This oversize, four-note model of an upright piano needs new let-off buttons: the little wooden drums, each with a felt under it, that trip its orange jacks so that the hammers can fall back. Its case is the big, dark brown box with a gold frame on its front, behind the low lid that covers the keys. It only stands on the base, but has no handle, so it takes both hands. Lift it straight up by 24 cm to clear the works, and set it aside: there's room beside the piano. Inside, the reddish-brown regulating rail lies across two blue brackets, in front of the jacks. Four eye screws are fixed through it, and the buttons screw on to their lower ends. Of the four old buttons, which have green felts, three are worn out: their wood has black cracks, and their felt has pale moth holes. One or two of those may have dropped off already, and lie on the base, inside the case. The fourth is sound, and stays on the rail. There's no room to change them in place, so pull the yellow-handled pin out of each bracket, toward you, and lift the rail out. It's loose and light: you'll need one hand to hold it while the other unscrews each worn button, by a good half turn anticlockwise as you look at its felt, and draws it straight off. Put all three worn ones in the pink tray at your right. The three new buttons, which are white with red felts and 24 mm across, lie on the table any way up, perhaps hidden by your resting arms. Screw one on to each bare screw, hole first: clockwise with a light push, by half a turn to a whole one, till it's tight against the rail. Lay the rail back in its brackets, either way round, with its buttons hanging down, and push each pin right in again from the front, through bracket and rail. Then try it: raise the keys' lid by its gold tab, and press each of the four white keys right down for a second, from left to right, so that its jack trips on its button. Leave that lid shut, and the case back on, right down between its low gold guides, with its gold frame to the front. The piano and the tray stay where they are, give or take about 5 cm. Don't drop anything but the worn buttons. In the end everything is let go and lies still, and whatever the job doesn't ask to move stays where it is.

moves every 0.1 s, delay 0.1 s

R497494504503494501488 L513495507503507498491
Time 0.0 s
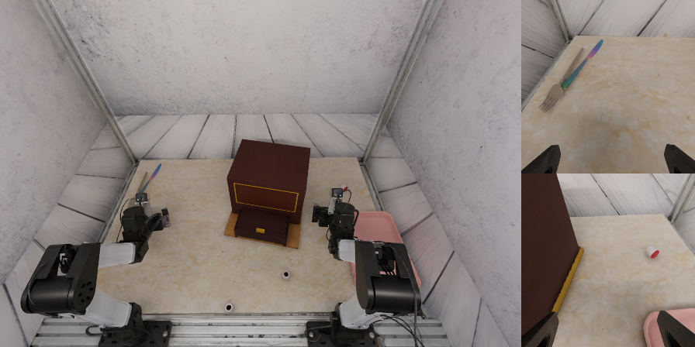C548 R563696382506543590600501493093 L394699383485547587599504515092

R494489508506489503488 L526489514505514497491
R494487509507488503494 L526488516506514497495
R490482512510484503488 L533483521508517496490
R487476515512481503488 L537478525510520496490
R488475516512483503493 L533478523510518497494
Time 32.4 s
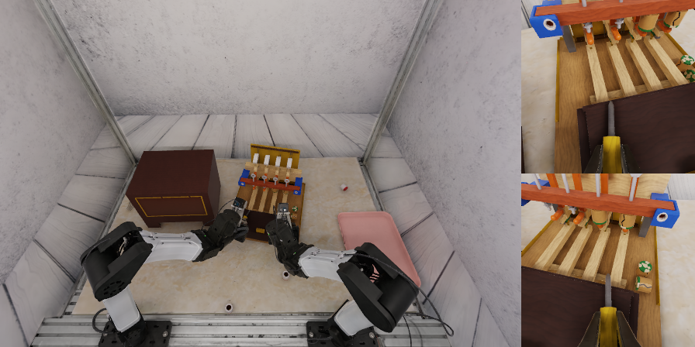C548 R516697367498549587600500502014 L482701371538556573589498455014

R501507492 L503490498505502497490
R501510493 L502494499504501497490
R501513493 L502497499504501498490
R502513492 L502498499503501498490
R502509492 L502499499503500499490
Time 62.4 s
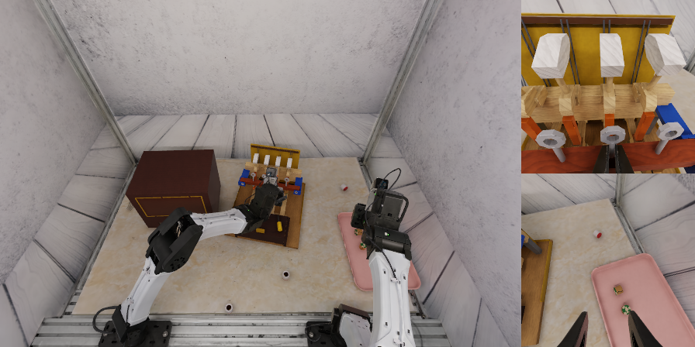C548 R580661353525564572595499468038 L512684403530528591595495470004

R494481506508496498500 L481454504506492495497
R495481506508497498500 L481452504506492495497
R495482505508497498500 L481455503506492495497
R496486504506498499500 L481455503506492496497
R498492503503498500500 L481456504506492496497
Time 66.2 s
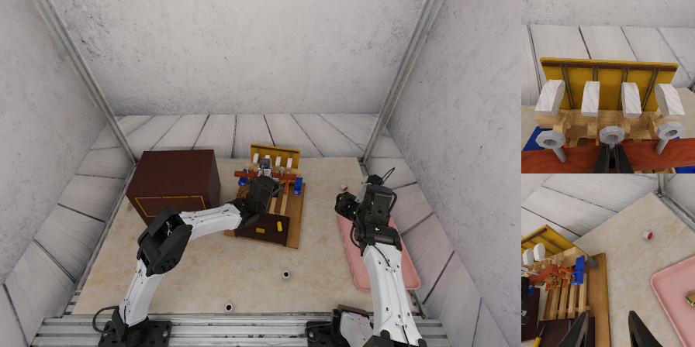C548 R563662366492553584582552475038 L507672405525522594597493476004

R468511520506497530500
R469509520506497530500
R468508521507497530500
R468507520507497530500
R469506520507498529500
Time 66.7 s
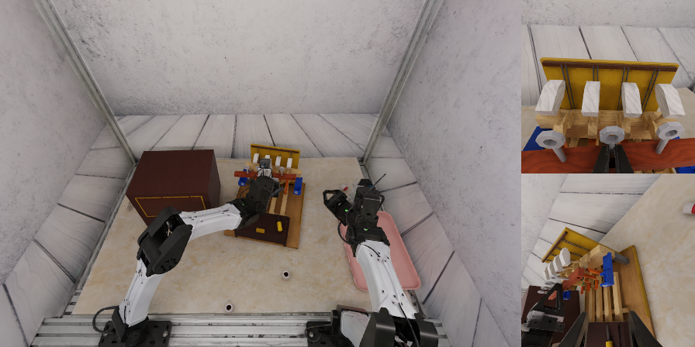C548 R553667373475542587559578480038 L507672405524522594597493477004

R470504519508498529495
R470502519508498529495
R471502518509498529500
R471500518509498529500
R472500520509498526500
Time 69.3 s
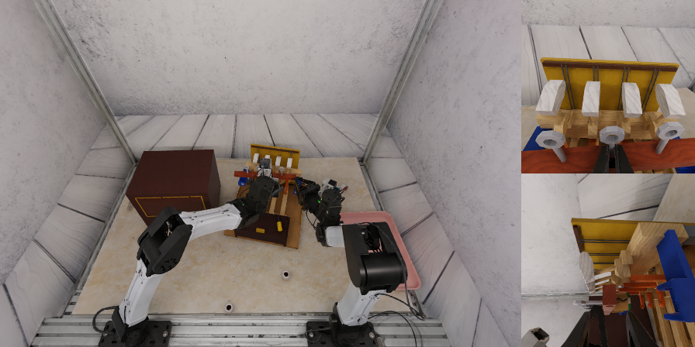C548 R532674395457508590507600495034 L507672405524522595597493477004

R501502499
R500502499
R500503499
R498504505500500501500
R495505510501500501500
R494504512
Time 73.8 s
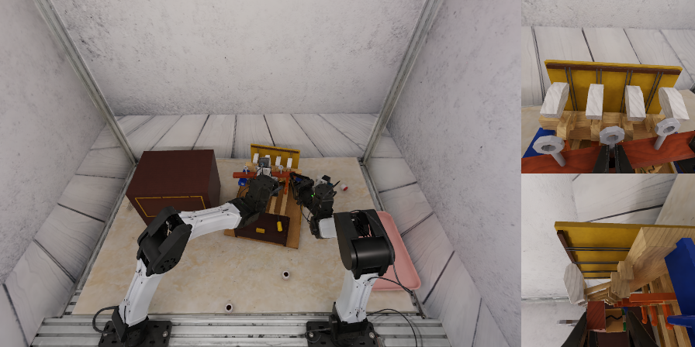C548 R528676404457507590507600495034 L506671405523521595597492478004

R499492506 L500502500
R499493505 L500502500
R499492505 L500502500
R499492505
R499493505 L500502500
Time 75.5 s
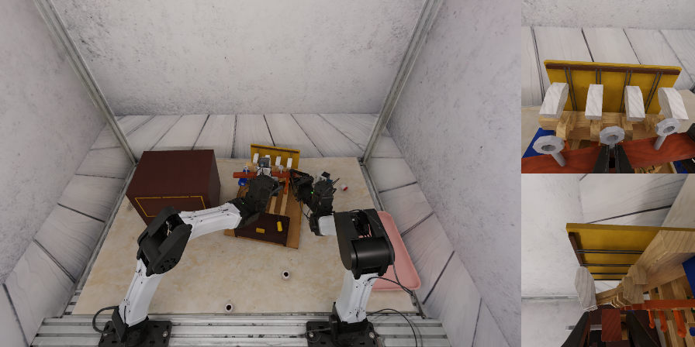C548 R528673405457505590506600497034 L506671405524521595597492478004

R500502500500500500467
R500501500500500500486 L500502500
R500500500500500500487 L500503500
R500500500500500500487 L500503499
L500502499
L500502500
L500502500
L500502500
L500502500
L500502500
L500502500
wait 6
L500502500500501500523
L500501500500500500523
L500501500500500500517
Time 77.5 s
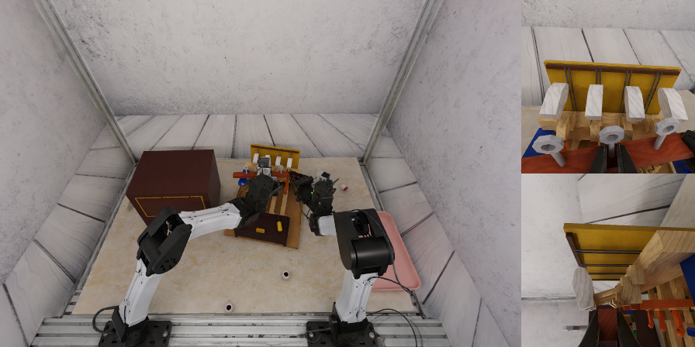C548 R528674405457506590507600497014 L507671405524521595597492477025

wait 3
L498496493
L496491486
L492487479499498500507
R500496500 L490480477498496499507
R500496500 L491479484499495498500
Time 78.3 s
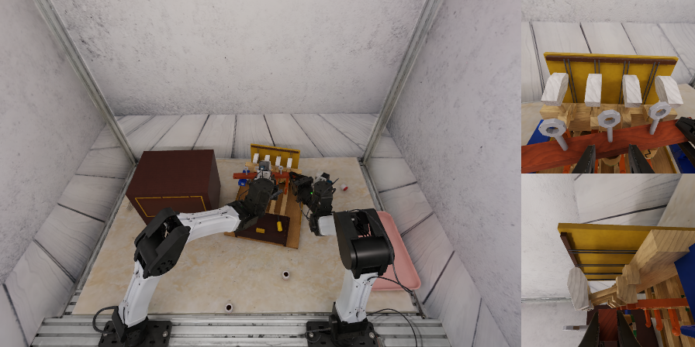C548 R528675405457507590507600495014 L506672400524524594597495477032

R500496500 L486479488498491497517
R501497500 L482485491496488497517
L481488491495487498509
L485486493497489498500
L489483499499492497521
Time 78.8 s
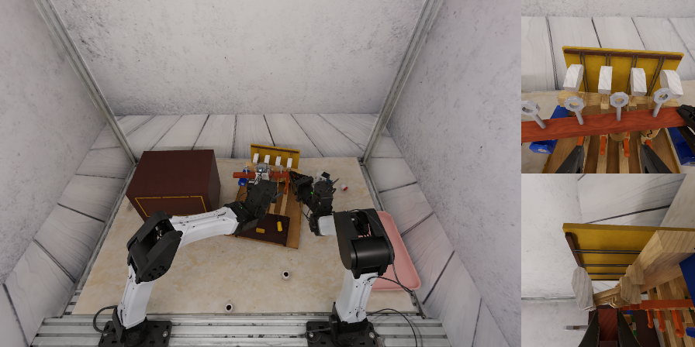C548 R528674405457506590507600497014 L502672396515530594599495486049

L492481504501494496521
L494482508502495495512
L495483510502495495500
L496487511502495496500
L495490510502496497500
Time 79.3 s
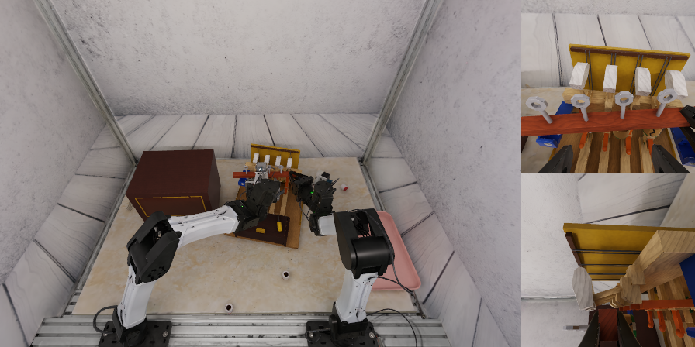C548 R528674405457506590506600497014 L502669396514531594599493488069

L495494509501496498500
L494498508501496498500
L495498507501496498500
L495498507501496498500
L495498507501496498500
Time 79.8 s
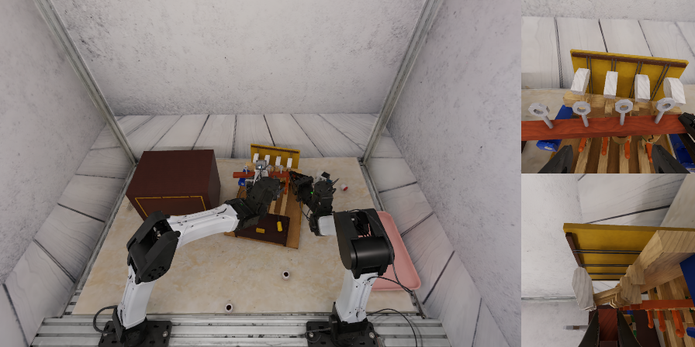C548 R528674405457506590506600497014 L502668397513530594599492489069

L496498506501497499500
L498500504
L499502502
L501502500
L501501500
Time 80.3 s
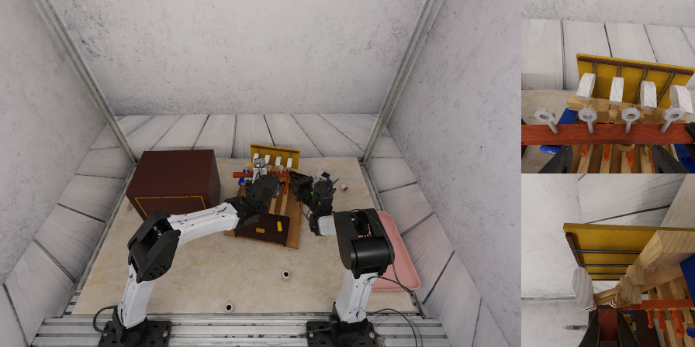C548 R528674405457506590506600497014 L500668399510529595599491492069

hold
hold
hold
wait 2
L500503506
L500506512499500500500
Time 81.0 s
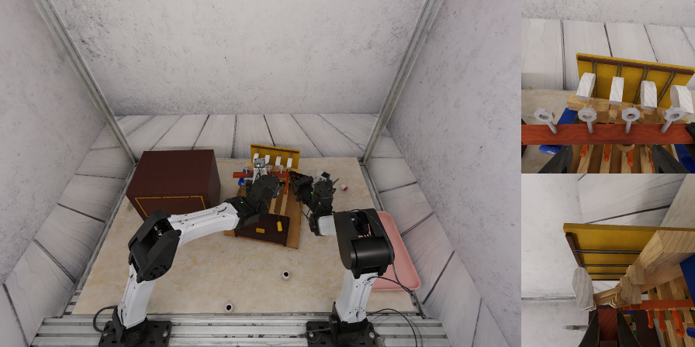C548 R528674405457506590506600497014 L501668399510529595599491492069

L500508517
L500508517
L501507513
L503505509
L504504508
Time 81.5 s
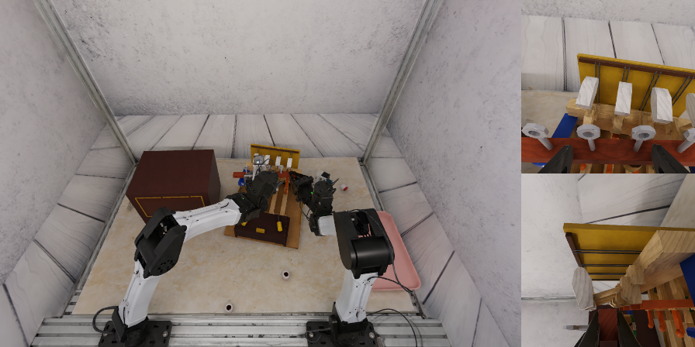C548 R528674405457506590506600497014 L500670405508529595599491494069

L504504507
L503505508
L502506508
L502505508
L502504505
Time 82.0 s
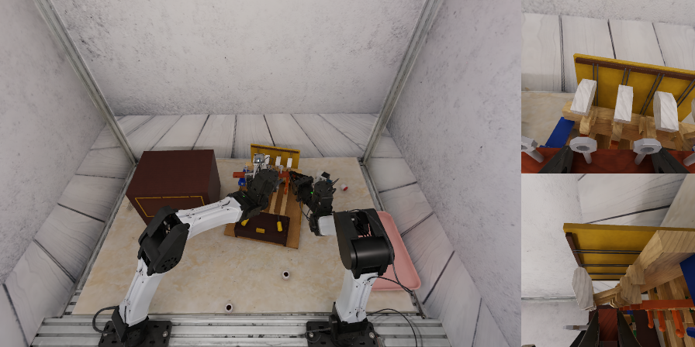C548 R528674405457506590506600497014 L500671408509530595599490494069

L503502503
L503501501
L503501501
L503502500
L503502500
L502502500
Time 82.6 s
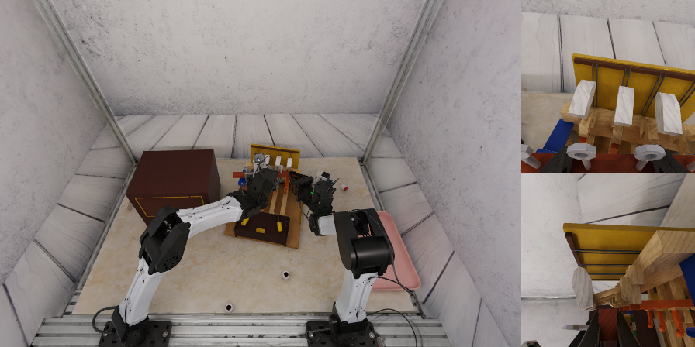C548 R528674405457506590507600497014 L501672408509530595599490493069

L501501501
L501501501
hold
hold
hold
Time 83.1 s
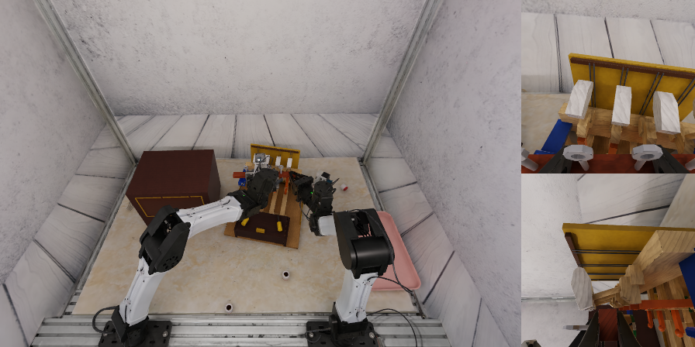C548 R528674405457506590507600496014 L501672408510530595599491492069

L500501500499499499460
L500500500499499499460
L499500500500499499460
L499497500501498497460
L498497500501498497460
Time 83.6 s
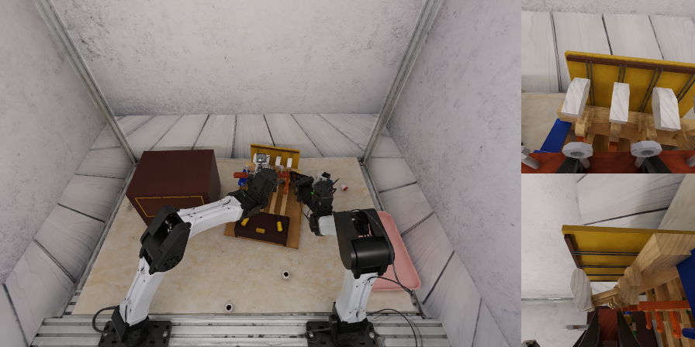C548 R528675405458506590508600496014 L502673408511531594599493491048

L498497500501498497460
R499498500 L498497500501498497490
L498498500501498498490
L499498500
L498498500
L499498500
L499498500
L499498500
L499498500
L499498500
L499498501
L499498501
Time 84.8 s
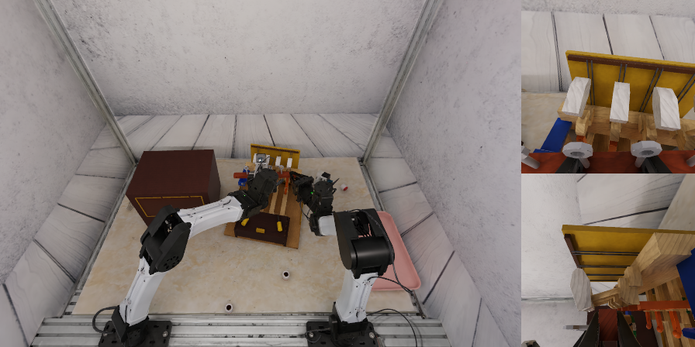C548 R528675405458506590508600497014 L501673408510531594599493492048

L499498501
L499498501
R499499500500500501527 L499498501
R500499500500500501527 L499498501
R500501500500500499521
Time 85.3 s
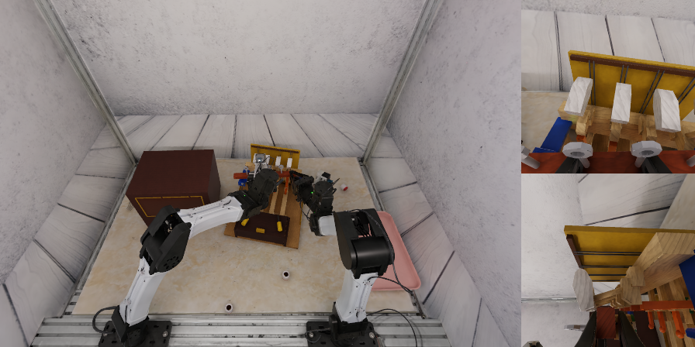C548 R528673405458504590503600497039 L501671409508529595599486496048

R499506500500500496500 L502504499498504506490
R499508500499500495500 L503506498497505508490
R500508500499500495500 L503506498497505508490
R511505494499500496500 L503506498497505507490
R523502488499500497500 L502505498498504506490
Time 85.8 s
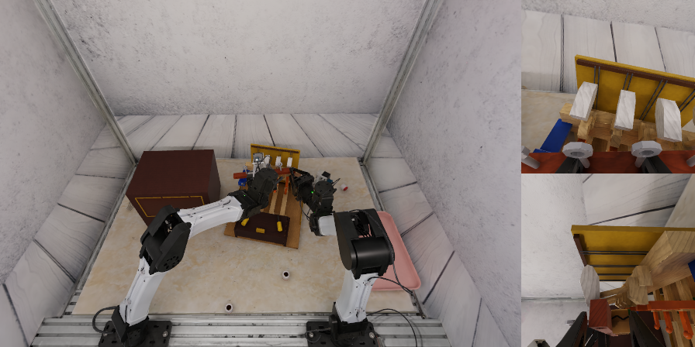C548 R528672405457503590505600498040 L501671409509529595599487495048

R533499480 L502503499499503504490
R541497477
R528500482
R524500479497498499500
R524501476496497499500
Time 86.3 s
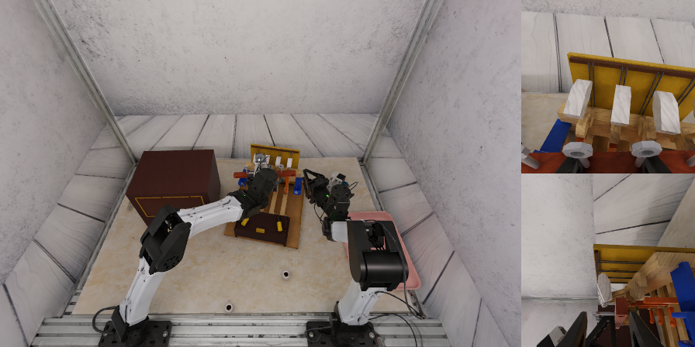C548 R540668398459502591506600501040 L501672409510530595599491492048

R529501470495497500500
R525501477496499500500
R519501483492497502500 L500495485500502501490
R515502487487495505500 L501491471501505502490
R517499487484494508500 L503483458502507503490
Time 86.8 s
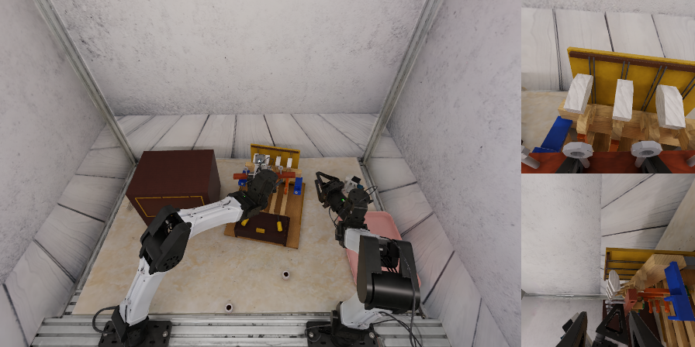C548 R549663390457504590505600498040 L499678406509534594600496492048

R515498491486496507500 L507467465505507499490
R507497497485496509500 L512451465508508496490
R501500501483495510500 L509449464509508495490
R501499504481495512500 L506456459507508497490
R502500503484496510500 L506464468506506497490
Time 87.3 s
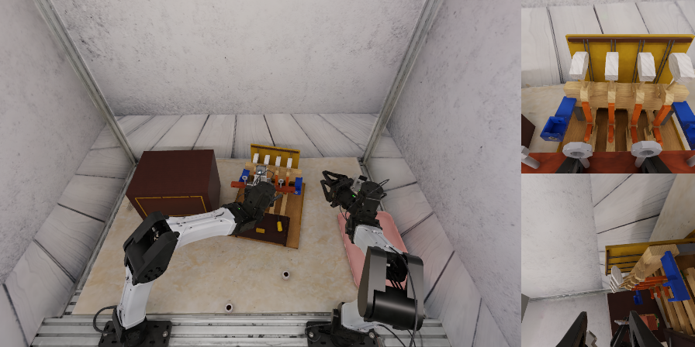C548 R552659389452512587497599485040 L500673391517534593598500482048

R502499501483497510500 L506456473505506492490
R501499499482497511500 L503450477504506488490
R500494499480497512500 L500444475503507485490
R498487495478497515500 L500439478499506480490
R497483491475497517500 L501441481495505476490
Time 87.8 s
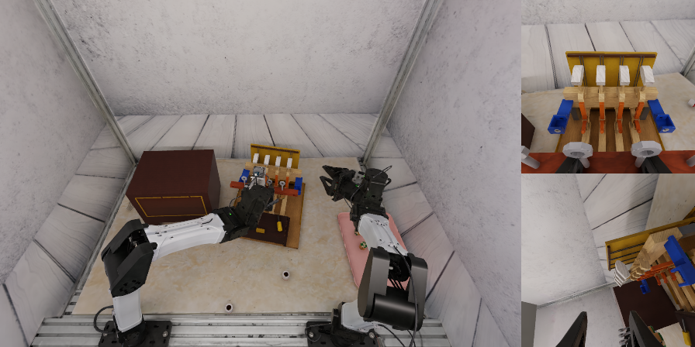C548 R552654390447520582488594469040 L500659383527529592596492475048

R495481485472496518500 L502453485489503475490
R494480481470496519500 L503461489485502474490
R492480475469497520500 L503469491482500475490
R491481470468497521500 L500474493481499476490
R489481466468498521500 L498477495480498477490
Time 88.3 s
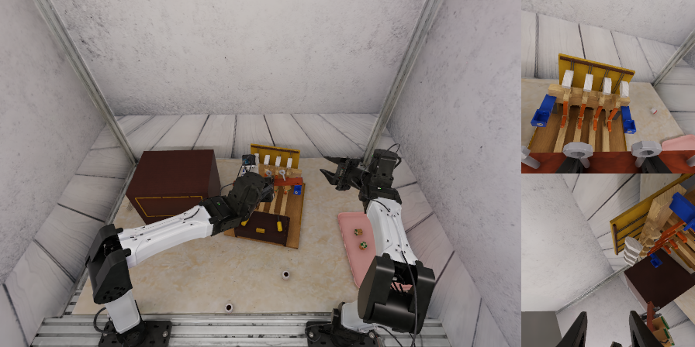C548 R549641385439528574473580446040 L501648380537537586590463477048

R489479463468498521500 L498481495480498477490
R491488470474498516500 L499485495484498482490
R491488468474499516505 L500488495485498484490
R490487466474499517505 L501489495484498484490
R492487470477499515500 L502489497486499485490
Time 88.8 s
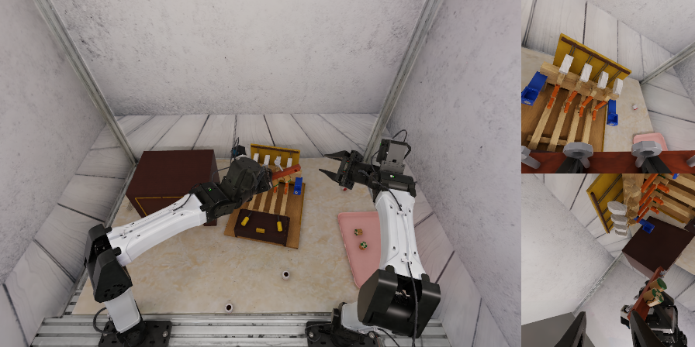C548 R545631376432535564462558428044 L500644379542546578581442490048

R491482467477499515500 L502490498486499485490
R490481463476500516500 L503495498484499486490
R490483465477500515500 L504496498485499487490
R489484462476500516500 L505494498485499486490
R488483460476500517500 L504494498485498485490
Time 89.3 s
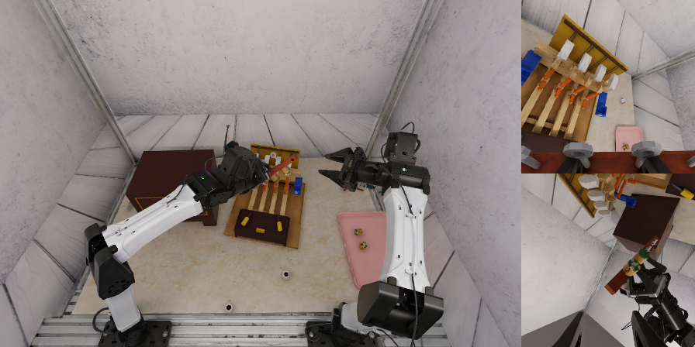C548 R541621365427536557456539419044 L500642380548552571571430503048

R488482461477500516500 L504493498485498486490
R491489471481500513500 L504491498483498484490
R494496481485500510500 L504490498481498482490
R498503490488500508500 L504490498479498481490
R500504495491501506500 L504491497478498480490
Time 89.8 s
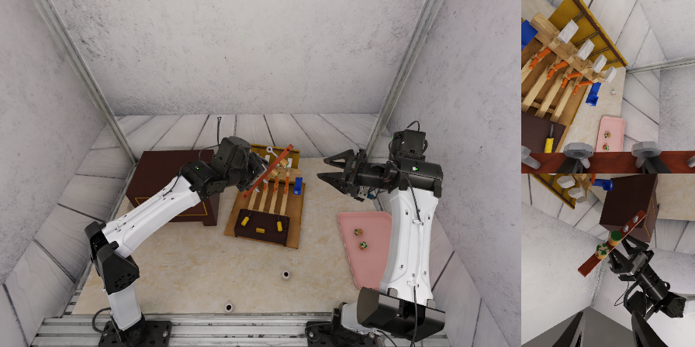C548 R538616356423536552453524415044 L499639380555556562558421521048

R500503497493501505500 L505491496478499480490
R501502498494501505500 L505492495477499479490
R501502498495500504500 L506491495477499479490
R500502499496500503500 L506489495477499479490
R500502500497500502500 L507488495477499479490
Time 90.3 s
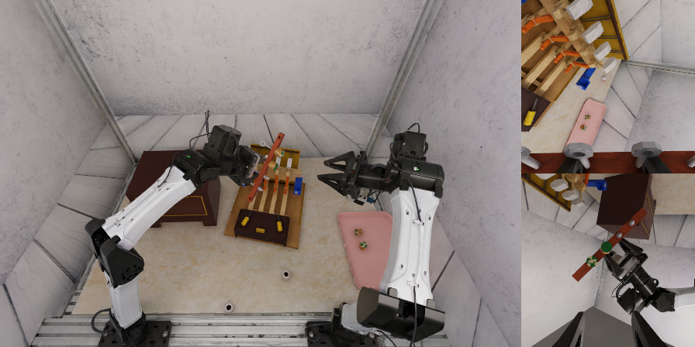C548 R538616355422536551452518414044 L499637381565558549539419544048

R500502501 L507487495477499479490
R494504506505497497500 L507487495477499478490
R488507509511495493500 L507487494477499478490
R482510514516493490500 L507489494483500484490
R477510516520493487500 L508490495490501489490
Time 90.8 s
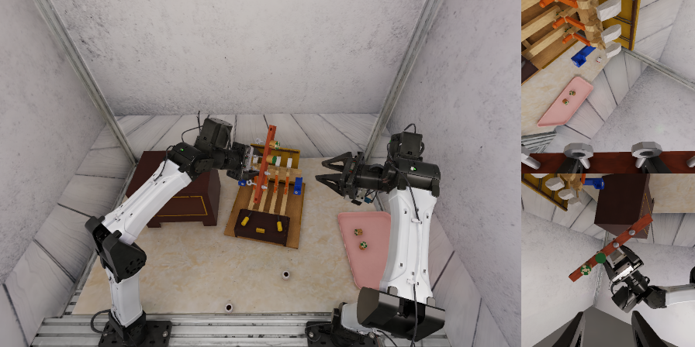C548 R535619356420535548456520412044 L498635381575554537520427566048

R476508519523495486505 L508492496495501493490
R478507521523496486505 L507492498498501495490
R482505521521498488500 L506492499499501496490
R487503521518500490500 L506492500500501496490
R489503519516501491500 L505492500501501497490
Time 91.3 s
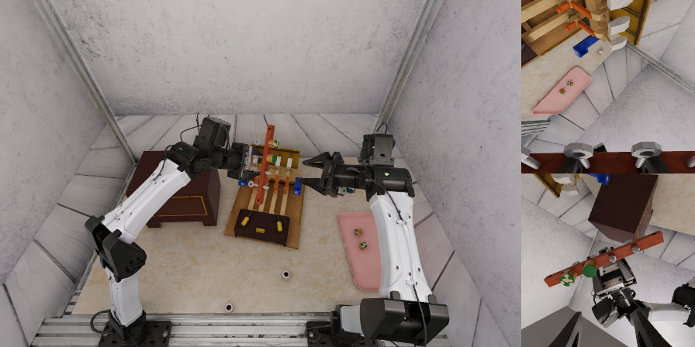C548 R525623361419536546469540414048 L499635380577553534517430570048

R491501516514501492500 L504493500501501497490
R492500514512501493500 L503495500
R494501512511502494500 L502497500
R494503512510502494500
R494504512509501495500
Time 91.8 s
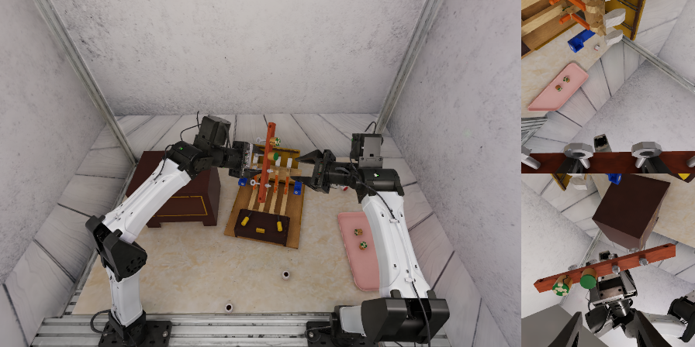C548 R521625365420536548473549417048 L500633380579551534515429569048

R494501511509501495500
R495501510509501495500
R497502509507502495500
R499503509506502496500
R501502508506502496500
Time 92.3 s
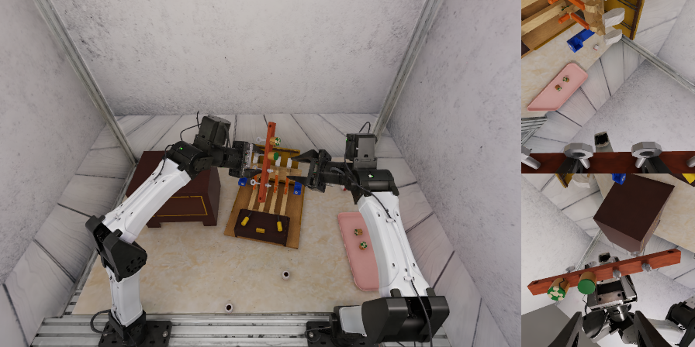C548 R519625366420536548474553419048 L500633380579551534515429569048

R501502507505502497500
R501502507505502497500
R501503507505502497500
R500501505505501497500
R500499503504501498500
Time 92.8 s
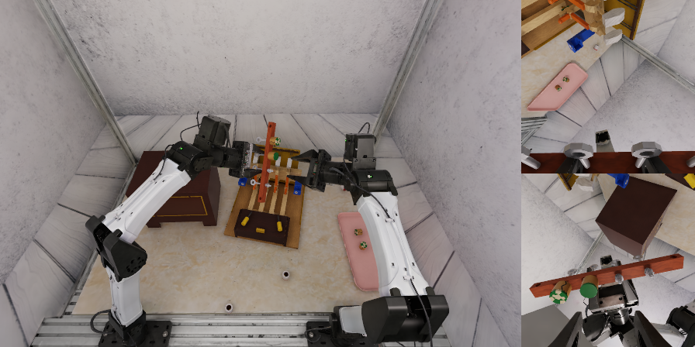C548 R519626367421536550474555420048 L500633380579551534515429569048

R500498501
hold
hold
R499498498
R499498498
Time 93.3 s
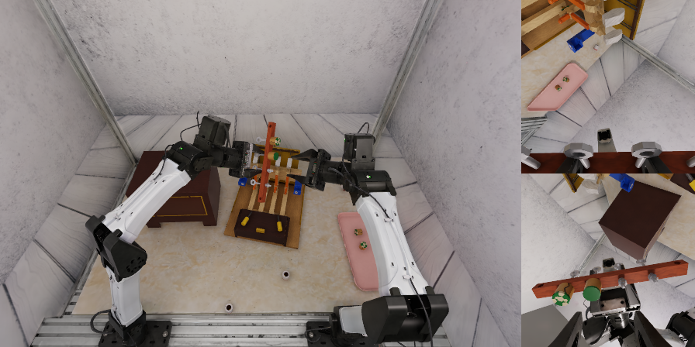C548 R519625368422536552475557422048 L500633380579551534515429569048

R500498498
R500498498
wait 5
R496494510500499500500
R493487520502499500500
R490481529503499500492
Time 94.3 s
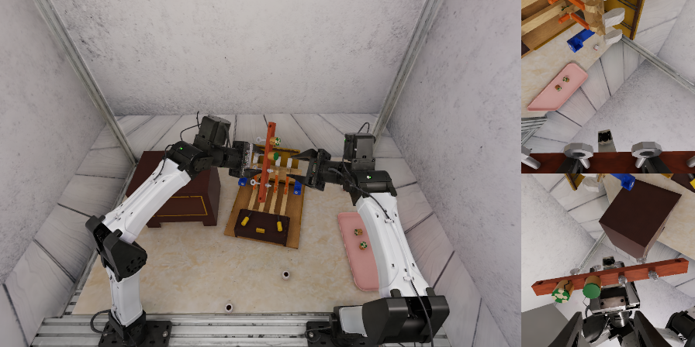C548 R519624369422535552475558423048 L500633380579551534515429569048

R489480532503499499492
R490480533503500499490
R490480533503500499494
R494489522
R497497513
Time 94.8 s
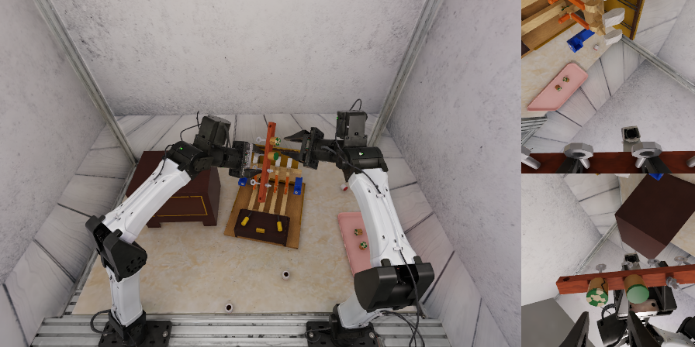C548 R515615381421532552477564427036 L500633380579551534515429569048

R500503505497501500500
R500502504
R500501504
R500501504
R500501504
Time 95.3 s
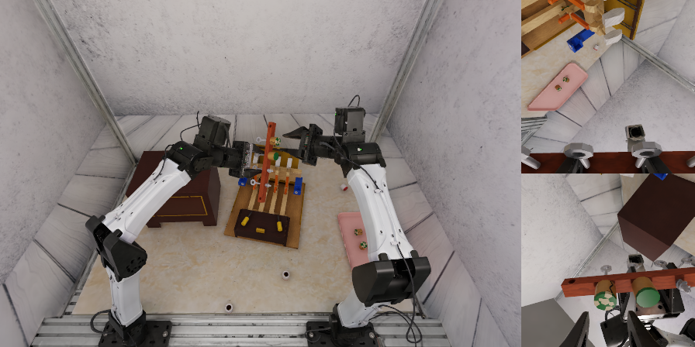C548 R515615382421533552477563426036 L500633380579551534515429569048

R500502503
R500501502
hold
hold
hold
